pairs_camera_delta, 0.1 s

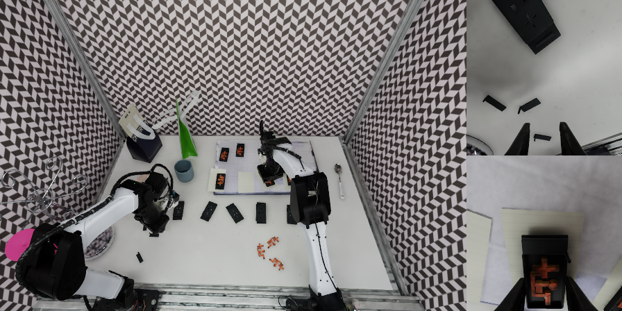R 153 103 1016, 0 56 83, 95 -26 18, 38. L -270 259 847, 1 65 76, 82 44 -38, 32. Camera 881, -2 -64 -77

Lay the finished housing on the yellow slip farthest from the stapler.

R: position x=+0 y=-2 z=+1 rotation rx=+0.6 ry=+0.3 rz=+0.9 grip=-3 | L: position x=+0 y=+0 z=+0 rotation rx=+0.1 ry=+0.0 rz=+0.0 grip=-1
